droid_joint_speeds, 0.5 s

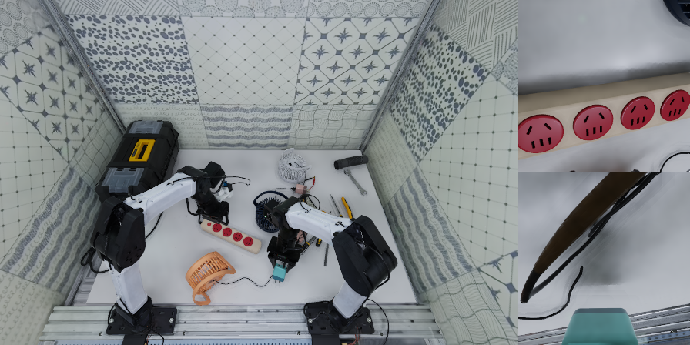R joints 36 97 61 -70 -18 55, 147 -128 68, -41 11 -91, -34 -94 4, 39. L joints -30 109 85 -63 19 -6, 297 77 97, -14 -31 -94, -37 -86 34, 29. Camera -100 -50 884, 62 0 -78, 0 -100 0

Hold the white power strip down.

[-0.05, 0.10, -0.05, 0.07, -0.04, -0.10, 1.00, 0.00, 0.00, 0.01, -0.01, 0.00, 0.00, 0.66]
